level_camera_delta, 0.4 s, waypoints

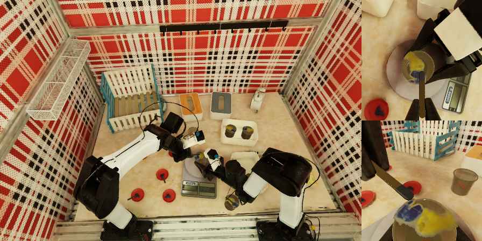R 71 811 408, -72 22 66, 68 0 73, 52. L 20 740 397, 57 82 8, 23 -7 -97, 5. Camera 885, -2 79 62, 100 3 0

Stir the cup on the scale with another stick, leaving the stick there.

R500500500500500500496 L501533502493499503495
